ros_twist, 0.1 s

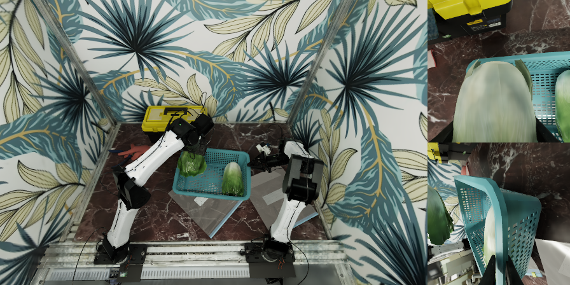R 355 -256 112, 9 86 -51, -7 -50 -86, 13. L 384 11 212, 42 2 -91, -17 -98 -10, 69. Camera -109 -63 883, 62 -2 -79, -1 -100 1

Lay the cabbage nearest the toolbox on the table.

right_twist: {linear: {x: 0.000, y: 0.000, z: 0.000}, angular: {x: 0.00, y: 0.00, z: 0.00}}
right_gripper: {position: 0.006}
left_twist: {linear: {x: 0.002, y: -0.004, z: 0.001}, angular: {x: 0.00, y: 0.00, z: 0.00}}
left_gripper: {position: 0.063}
